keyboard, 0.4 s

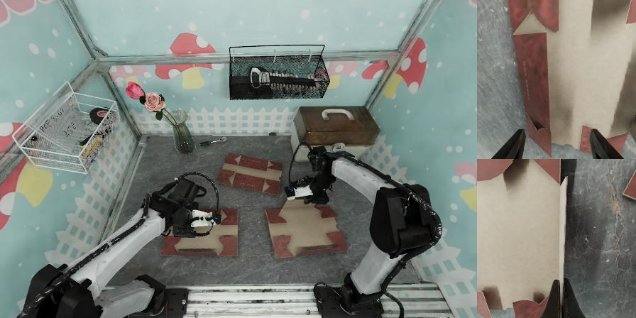R 265 730 369, -15 99 -6, -12 4 99, 1. L -167 711 280, 6 96 26, -2 26 -97, 62. Camera 797, 0 78 62, 100 0 0

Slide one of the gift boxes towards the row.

R> a8 r1 s1 j1 x1 L> r2 s1 x1
